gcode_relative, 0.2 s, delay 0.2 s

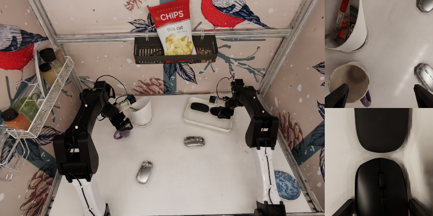R 573 -277 23, 27 28 -92, 93 -33 17, 67. L 411 238 171, 18 -43 -89, -83 -54 10, 86. Camera -107 62 871, 65 0 -76, -2 -100 -2

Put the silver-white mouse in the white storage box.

T1 G91 G1 X-28.9 Y16.1 Z34.9 A0.1 B1.9 C2.6 S67.6
T2 G91 G1 X0.0 Y0.0 Z0.0 A0.0 B0.0 C0.0 S86.6
